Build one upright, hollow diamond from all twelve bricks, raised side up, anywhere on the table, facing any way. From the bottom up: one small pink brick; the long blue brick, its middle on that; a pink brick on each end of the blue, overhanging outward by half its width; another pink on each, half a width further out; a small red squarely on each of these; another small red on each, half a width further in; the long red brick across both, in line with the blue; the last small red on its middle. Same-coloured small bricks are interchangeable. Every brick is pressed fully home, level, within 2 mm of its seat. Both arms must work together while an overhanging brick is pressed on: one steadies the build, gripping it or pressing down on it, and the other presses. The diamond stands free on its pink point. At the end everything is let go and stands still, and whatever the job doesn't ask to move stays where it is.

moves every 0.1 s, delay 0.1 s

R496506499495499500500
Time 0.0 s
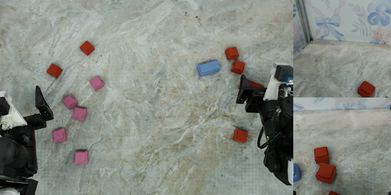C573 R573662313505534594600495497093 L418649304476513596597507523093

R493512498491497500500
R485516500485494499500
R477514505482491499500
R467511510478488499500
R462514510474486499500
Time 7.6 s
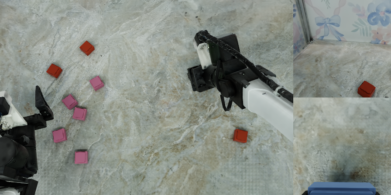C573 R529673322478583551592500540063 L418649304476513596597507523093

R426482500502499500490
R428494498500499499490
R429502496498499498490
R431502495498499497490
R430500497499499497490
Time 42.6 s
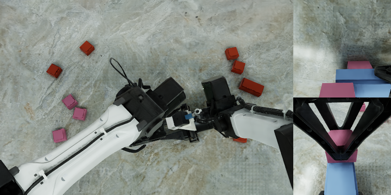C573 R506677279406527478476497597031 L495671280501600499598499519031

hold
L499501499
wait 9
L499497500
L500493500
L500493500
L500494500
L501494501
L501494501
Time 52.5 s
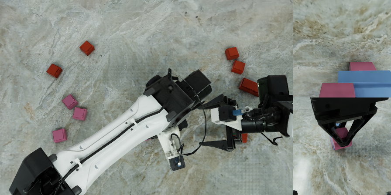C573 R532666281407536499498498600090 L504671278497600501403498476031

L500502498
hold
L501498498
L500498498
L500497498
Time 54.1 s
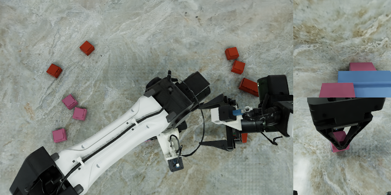C573 R532666281407536499498498600090 L504672278498600500402498479031

L500498499
L500498500
L500498500
L500498501
L500498501
L500498501
L500498502
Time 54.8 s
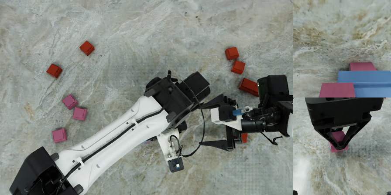C573 R532666281407536499498498600090 L504672277498600498402498479031

L500498502
L500498502
L500498502
L501498503
L501498504
L501499504
L500499502501500500490
L500499499
L500499499500500500526
L499499500500500500526
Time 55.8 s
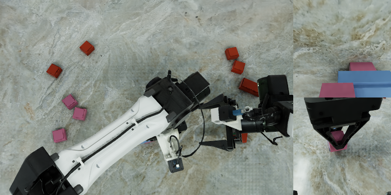C573 R532666281407536499498498600090 L504672277498600498402498479032

L499499501500500500523
hold
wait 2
L497494498499500501500
L495489496498500502500
R494499500500497502500 L495478497499498502500
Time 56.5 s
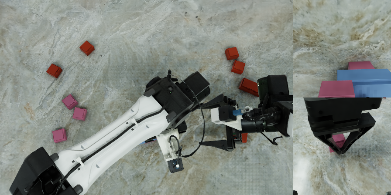C573 R532666281407536499498498600090 L504671277498600498402497479055

R488498499500494504500 L494469497499497501500
R477497499500488507500 L489468500500490500500
R467497500499484509500 L483470501501484499500
R460501500499482509500 L467482503501473499500
R459504499498482509500 L454495505501464498500
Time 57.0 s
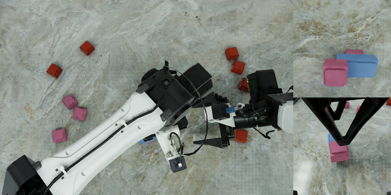C573 R525665282406532489488497599090 L502660277500600499404499471055

R466508499499486507500 L437510505500455499500
R473511501499489506500 L433517508501450499500
R483512499498494504500 L431520509502447499500
R488512500499497503500 L431520509503446499500
R492510499 L432519509503448499505
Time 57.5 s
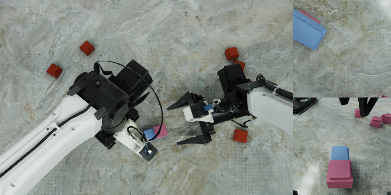C573 R515669281407526475473496596090 L476661275498600497436496424055

R494509498498498501500 L434518508503451499505
R495509496497499501500 L440518508503456499500
R496508496496499501500 L445517506503460500500
R496507497497499501500 L454516505502466500500
R496506497496499501500 L459515505502470501500
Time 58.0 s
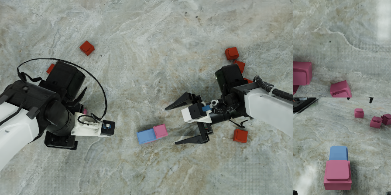C573 R514670282407526475473494596090 L450666276499600497490497401059

R496506496496499500500 L468514504502477501500
R496506496496499500500 L474514503502482501500
R497506497497499500500 L483513502501488500500
R499504498 L488513501501492500500
L494511501501495500500
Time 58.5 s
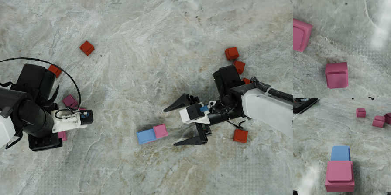C573 R513672281407525473472498596090 L439670277500600498517498401059

L497509500500497501500
L498507501
L498506501
L498506501
L498506501
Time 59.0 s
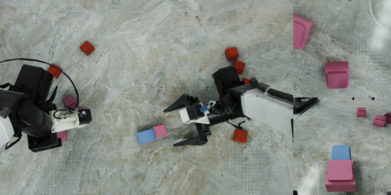C573 R513672281407525473472498596090 L439670277500600498518498402059

L498506500
L498506499
L498505499
L499503500
L499502500
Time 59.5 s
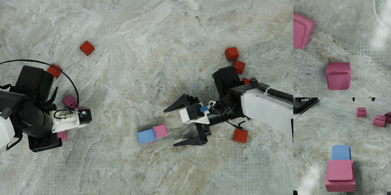C573 R513672281407525473472498596090 L438671278499600499519499402059

L499502499
L499502499
L500502499
hold
hold
hold
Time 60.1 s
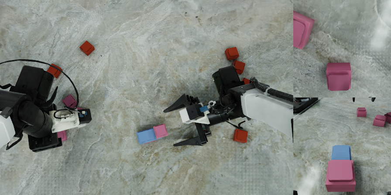C573 R513672281407525473472498596090 L438672278499600498520498402059

hold
R497501502 L501504501501500499500
R494502504501500501500 L501508503
R489504503502501501495 L501514503
R486507502501501501495 L501517503502500499500
R485509499500501500492 L501517502
R486508499500501500495 L501515502
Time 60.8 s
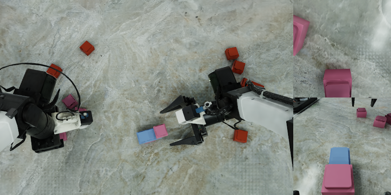C573 R510673280407524473471497596085 L438677277499600498520498402059

R488507499500501500494 L501512504502499499500
R490507499 L501510504
R492507499 L500508502501499500500
R493507499 L500507501
R494507499 L500504501
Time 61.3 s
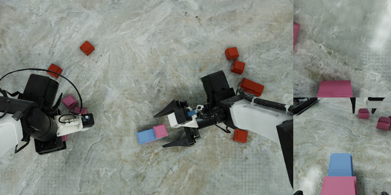C573 R505674279407524472471498596079 L438681277499600498520498402059

R495507499500500499500 L500502501
R497506500
R499506501
R499505502
R499505502
R499505502
R499504502
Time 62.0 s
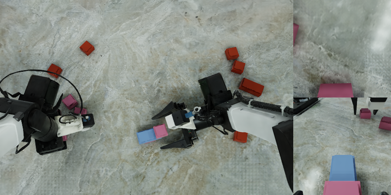C573 R504675278407523472471498596079 L438682277499600499521499402060

R499503502
R500502502
R500502501
hold
hold
